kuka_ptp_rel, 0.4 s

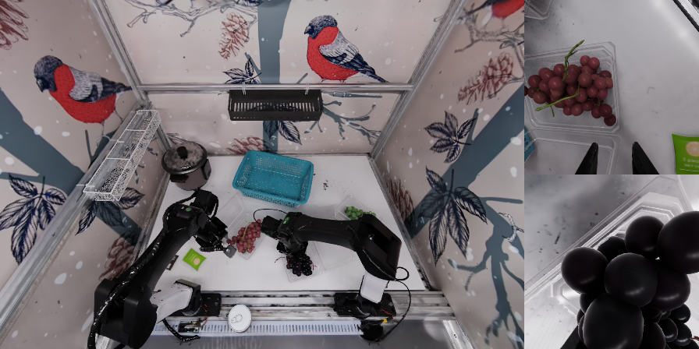R joints 59 105 69 -62 9 82, 173 -68 41, 6 -18 -98, -41 -90 14, 38. L joints -16 67 52 -66 18 115, 184 199 130, 7 -33 -94, -73 63 -27, 26. Camera -126 53 880, 64 0 -77, 0 -100 0

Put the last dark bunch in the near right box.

R: PTP_REL {A1 -0.04, A2 -0.05, A3 -0.16, A4 0.23, A5 0.06, A6 -0.01}
R: GRIP(52.5)
L: GRIP(25.8)
